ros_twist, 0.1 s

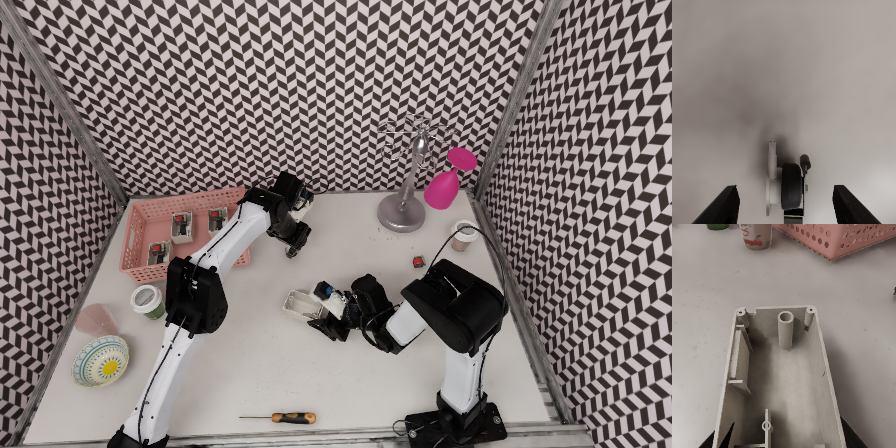R 286 -49 31, 43 77 -47, 87 -49 0, 56. L 503 -9 67, 34 -19 -92, -62 -78 -6, 55. Camera -147 -36 874, 64 -9 -76, -14 -99 0

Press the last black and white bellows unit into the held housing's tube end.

right_twist: {linear: {x: 0.000, y: 0.000, z: 0.000}, angular: {x: 0.00, y: 0.00, z: 0.00}}
right_gripper: {position: 0.015}
left_twist: {linear: {x: 0.000, y: 0.000, z: 0.000}, angular: {x: 0.00, y: 0.00, z: 0.00}}
left_gripper: {position: 0.054}
